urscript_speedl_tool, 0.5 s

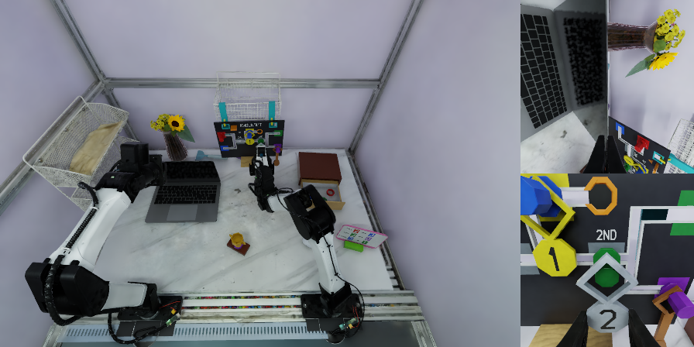R 10 708 679, -2 -3 100, 100 -3 2, 35. L -344 611 530, -1 62 79, -1 -79 62, 0. Camera 881, 1 78 63, 100 -1 0

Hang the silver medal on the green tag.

speedl(in_tool([0.000, -0.001, 0.009, 0.00, 0.00, 0.00]), a=5) # right
rq_move(255) # right
speedl(in_tool([0.000, 0.000, 0.000, 0.00, 0.00, 0.00]), a=5) # left
rq_move(255) # left
